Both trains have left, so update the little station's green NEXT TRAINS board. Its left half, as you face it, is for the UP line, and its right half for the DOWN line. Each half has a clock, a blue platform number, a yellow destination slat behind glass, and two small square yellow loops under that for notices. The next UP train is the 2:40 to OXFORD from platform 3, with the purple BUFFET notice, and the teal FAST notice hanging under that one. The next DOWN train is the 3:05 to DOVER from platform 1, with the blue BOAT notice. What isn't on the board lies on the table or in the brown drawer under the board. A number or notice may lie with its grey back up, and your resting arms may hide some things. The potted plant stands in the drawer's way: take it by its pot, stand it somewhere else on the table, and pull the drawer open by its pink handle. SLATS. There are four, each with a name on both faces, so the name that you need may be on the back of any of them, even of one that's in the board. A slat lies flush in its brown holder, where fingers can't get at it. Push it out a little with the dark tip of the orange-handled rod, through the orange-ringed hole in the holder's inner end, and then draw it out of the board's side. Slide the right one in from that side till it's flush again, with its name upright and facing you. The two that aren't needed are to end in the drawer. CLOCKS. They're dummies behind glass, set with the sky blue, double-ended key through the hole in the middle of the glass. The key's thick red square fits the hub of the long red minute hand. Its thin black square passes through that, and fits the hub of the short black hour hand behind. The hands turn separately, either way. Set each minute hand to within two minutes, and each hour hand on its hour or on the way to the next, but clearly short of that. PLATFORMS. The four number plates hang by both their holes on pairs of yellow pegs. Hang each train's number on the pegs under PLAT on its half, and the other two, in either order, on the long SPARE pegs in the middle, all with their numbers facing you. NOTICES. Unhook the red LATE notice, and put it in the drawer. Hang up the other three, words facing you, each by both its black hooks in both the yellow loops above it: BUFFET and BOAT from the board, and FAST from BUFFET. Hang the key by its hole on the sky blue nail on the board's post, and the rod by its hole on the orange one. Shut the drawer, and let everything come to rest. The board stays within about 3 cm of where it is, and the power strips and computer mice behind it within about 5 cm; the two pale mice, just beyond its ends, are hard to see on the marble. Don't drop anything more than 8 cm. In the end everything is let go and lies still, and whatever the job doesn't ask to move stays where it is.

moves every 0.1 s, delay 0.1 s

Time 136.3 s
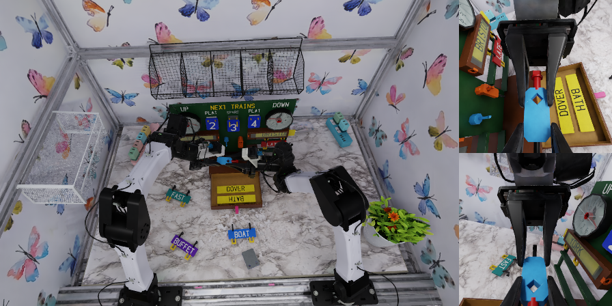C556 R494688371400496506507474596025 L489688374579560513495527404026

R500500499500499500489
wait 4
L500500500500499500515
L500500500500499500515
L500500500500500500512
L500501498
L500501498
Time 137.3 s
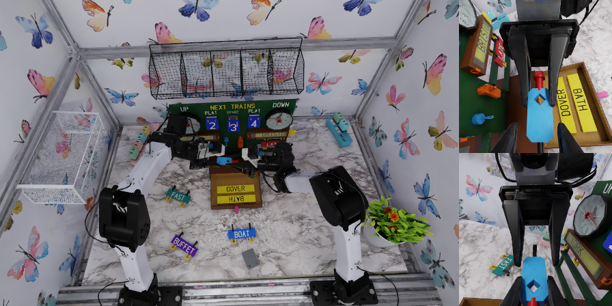C556 R494688371400496506506474596026 L489688374579560514495529404040

L500501498
L489493497
L479486496498499500500
L472478494
L467474493
L477479491
L490485489499502498500
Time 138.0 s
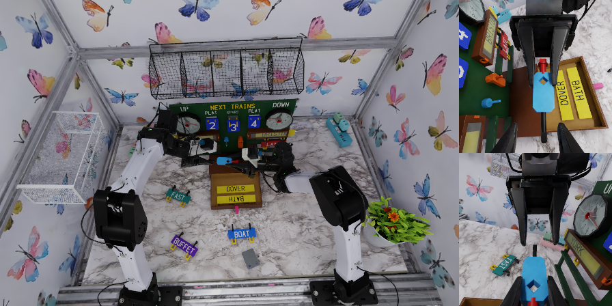C556 R494688371400496505506474596026 L483684375577562515497528404040

L499492489499503498500
L501494491499503498500
L501494493499502497500
L501493494500502497500
L502493495
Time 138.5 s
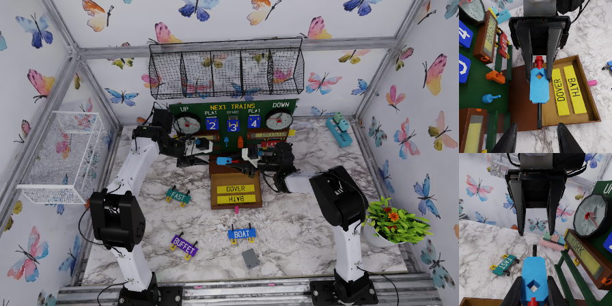C556 R494688371400496505506474596026 L480682373577562514496527404040

L501495496
L500497498
hold
L499503500
L499503501
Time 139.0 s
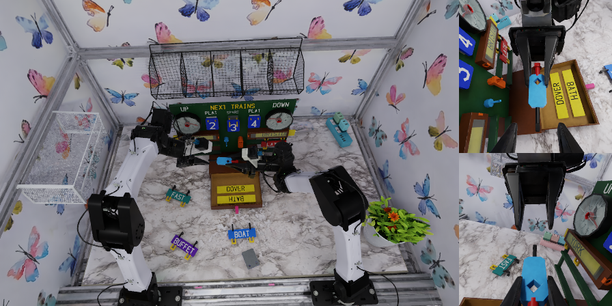C556 R494688371400496505506474596026 L480680372579560513495528404040

L499503501
L499503501
L499503501
L499503501
L499503501
L499503501
R491497501500506501490 L497507487499498502500
R482495503500511501490 L494511473499497503500
R475493504500515501490 L492511462500495504500
R474491506500518501490 L491505463503494505500
R477489510500520501490 L490505466504493505500
R481486514501522501490 L489509469504492506500
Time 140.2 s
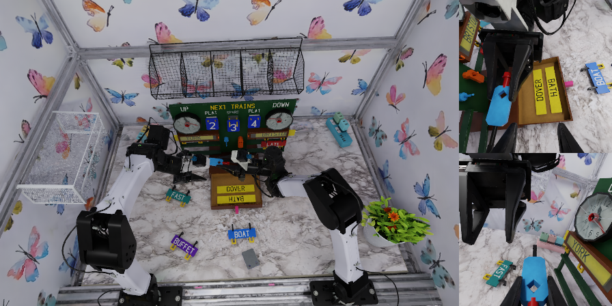C556 R485689370401497515515475596026 L478684357577562513497524403040

R483483516502523502490 L488514469502492506500
R483480516502523502490 L488514470502491507500
R484476516503522502490 L488513470502491507500
R485476517503522502490 L487514470502490506500
R487477516503523502490 L486515469502490506500
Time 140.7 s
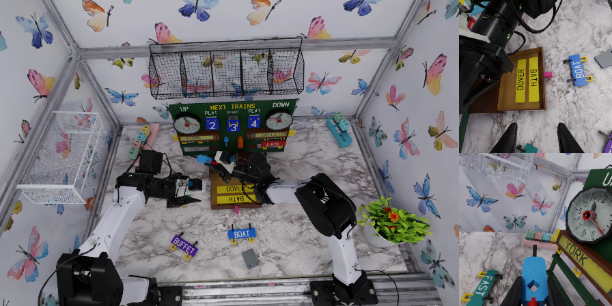C556 R475688373407498536536476590026 L473689341572566520504525403040

R489479516502523502490 L486515469502490506500
R490481514502523502490 L485515470502489506500
R491483514502523501490 L484516471501489506500
R492486514501522501490 L483517471501488506500
R493490514500522500490 L483519470500488506500
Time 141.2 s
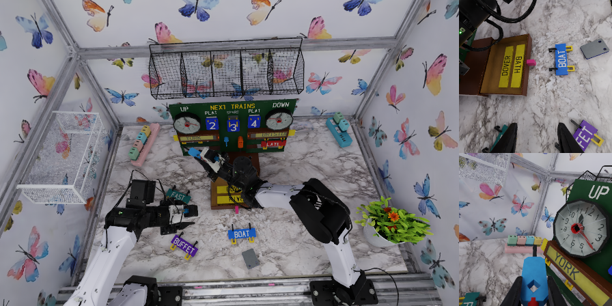C556 R468682375417496556555475579026 L468695325566569530513529405040

R494495514500522499490 L482521467499487506500
R494501514499522498490 L481522466498487506500
R495505512498522497490 L480523466497486506500
R497506510498521497490 L480523469496486506500
R499504509498519498490 L481522472496487505500
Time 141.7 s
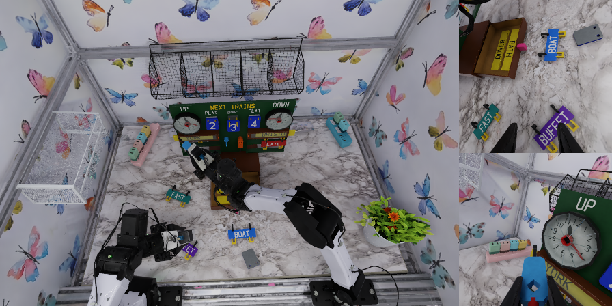C556 R462678378432496573571474565026 L462700311559569542524535409040

R500503509499517498490 L483521477495488505500
R503505508499512499490 L488515485495491504500
R504506506500508499490 L491510493495494503500
R504506504500505499490 L494506498495496503500
R502506503500504499490 L496505500497497503500
